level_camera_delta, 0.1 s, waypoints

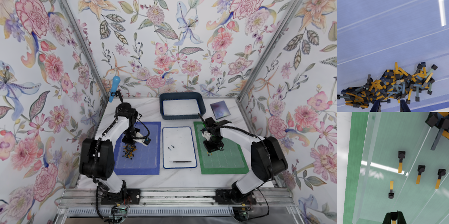R 270 817 379, 3 100 -6, 95 -1 31, 6. L -202 782 415, 0 100 0, -33 0 -95, 21. Camera 873, 1 76 64, 100 -1 0

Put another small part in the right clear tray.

R518497503504502501496 L500500499500501500501
